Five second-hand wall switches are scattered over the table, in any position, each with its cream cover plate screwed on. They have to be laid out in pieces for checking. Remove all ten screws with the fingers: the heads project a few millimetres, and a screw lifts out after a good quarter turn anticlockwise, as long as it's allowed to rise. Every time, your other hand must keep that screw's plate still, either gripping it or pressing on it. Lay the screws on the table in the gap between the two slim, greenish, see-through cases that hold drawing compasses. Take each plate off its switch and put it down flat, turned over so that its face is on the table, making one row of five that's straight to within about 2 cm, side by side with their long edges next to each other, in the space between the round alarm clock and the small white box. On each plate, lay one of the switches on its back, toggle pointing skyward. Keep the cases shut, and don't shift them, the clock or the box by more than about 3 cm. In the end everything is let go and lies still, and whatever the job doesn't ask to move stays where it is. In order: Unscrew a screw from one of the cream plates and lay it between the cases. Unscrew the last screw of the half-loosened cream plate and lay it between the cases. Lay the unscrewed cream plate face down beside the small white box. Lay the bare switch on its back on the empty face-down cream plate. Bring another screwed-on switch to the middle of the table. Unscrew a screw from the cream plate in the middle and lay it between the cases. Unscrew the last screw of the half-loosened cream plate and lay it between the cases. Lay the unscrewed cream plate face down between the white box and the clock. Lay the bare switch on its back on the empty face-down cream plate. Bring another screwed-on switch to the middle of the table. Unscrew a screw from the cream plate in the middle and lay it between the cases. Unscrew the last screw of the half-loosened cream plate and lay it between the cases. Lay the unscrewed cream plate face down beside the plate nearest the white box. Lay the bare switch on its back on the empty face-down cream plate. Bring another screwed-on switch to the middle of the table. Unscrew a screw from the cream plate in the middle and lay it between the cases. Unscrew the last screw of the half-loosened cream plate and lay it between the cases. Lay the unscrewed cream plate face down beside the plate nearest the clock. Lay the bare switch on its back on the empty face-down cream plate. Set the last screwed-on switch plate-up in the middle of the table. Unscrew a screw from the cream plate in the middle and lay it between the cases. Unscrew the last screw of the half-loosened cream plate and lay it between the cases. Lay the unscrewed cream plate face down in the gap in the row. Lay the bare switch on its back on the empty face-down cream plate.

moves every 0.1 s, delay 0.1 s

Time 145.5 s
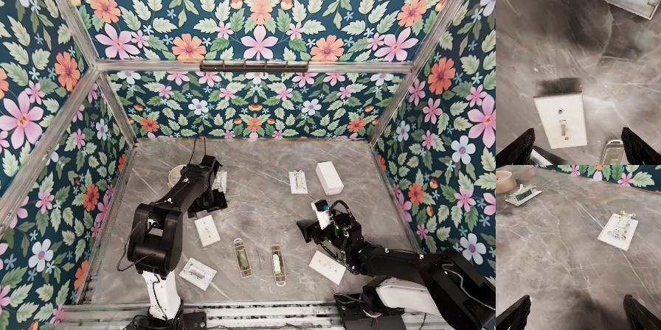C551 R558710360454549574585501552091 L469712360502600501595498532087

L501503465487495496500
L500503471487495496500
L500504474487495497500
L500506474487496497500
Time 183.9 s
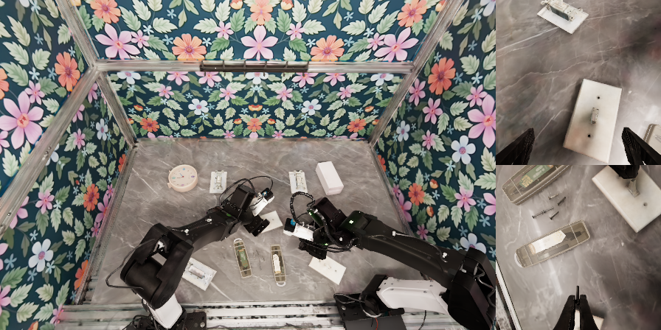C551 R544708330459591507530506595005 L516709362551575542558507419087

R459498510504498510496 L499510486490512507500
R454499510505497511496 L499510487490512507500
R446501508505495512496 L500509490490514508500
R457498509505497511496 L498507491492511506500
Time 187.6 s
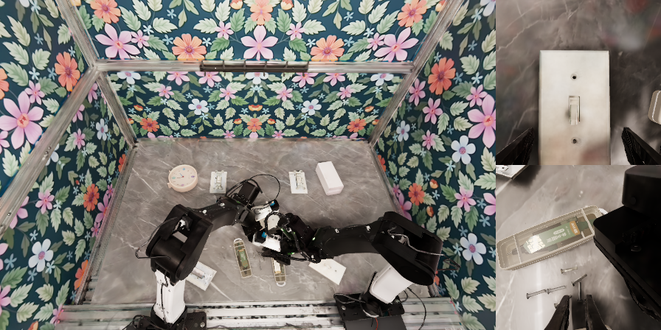C551 R518724332435576507512502599016 L516725357545588515535498406087

R498495501 L501501505503499499500
R498495501 L501499505
R498495501 L501499504
R498495501 L501499504
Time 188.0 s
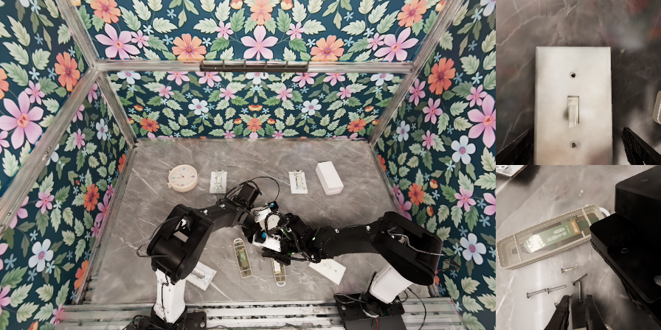C551 R518725331435576506512502599016 L516726357546587516535498406087

R497495502 L500499504
R498489502 L500499504
R498482501500501501500 L500500502
R500477501496505507500 L499500502500499500487
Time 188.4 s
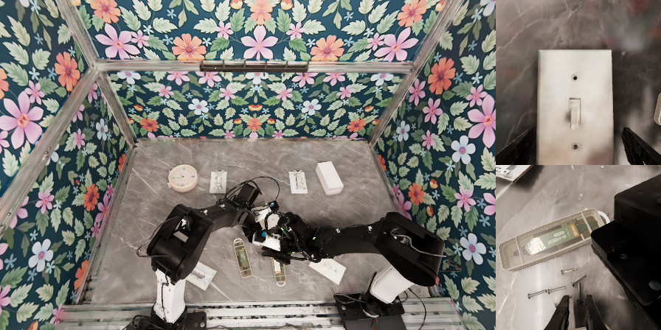C551 R518722332435575507512501599016 L516725357546587517535499406087

R502475501492508512500 L499500501500499500487
R506478502487511516500 L499500501500500500460
R508481501485512517500 L499500501500500500460
R506480501484512519540 L500492501500500500460
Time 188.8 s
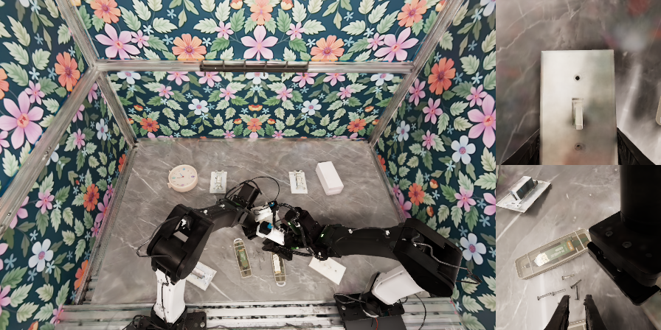C551 R519713334426566509521510597016 L516725358546587517535500406066

R504476502484512521540 L500483501499500500460
R504474503485512522540 L502474501497498497460
R504472504485512523537 L503464501495497493490
R504471504485512523527 L505457499493495486490
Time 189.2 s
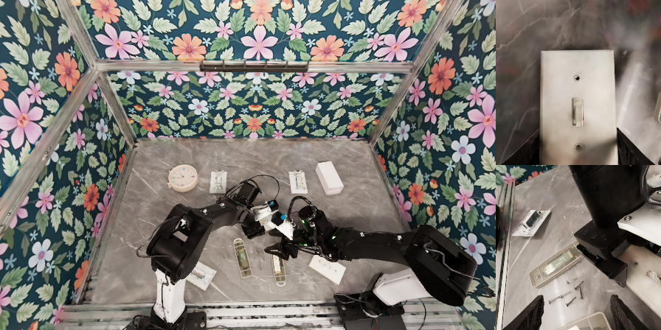C551 R521707335417554511529526592074 L515724357545588515537497407066

R504471505485512523509 L508452497491494480490
R505470506486512523500 L511452494489493477490
R506470507486512523500 L513454491487493476490
R507469508486512524500 L514455488486493475490
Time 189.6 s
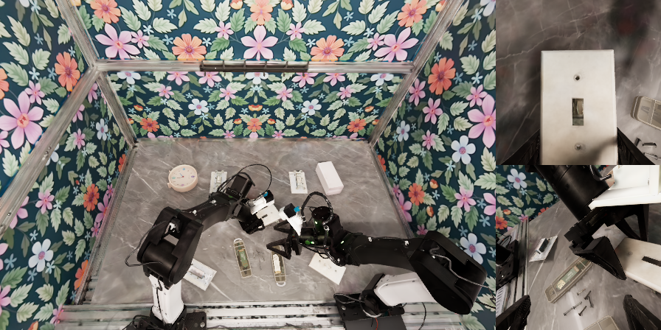C551 R523700337409538516533544583091 L515715358556582513543484411066

R507468508487512524500 L513456485486493475490
R508467508487513524500 L512456484486493475490
R508466508487513524500 L513455486487494474490
R510465509487514524500 L513454488487494474490
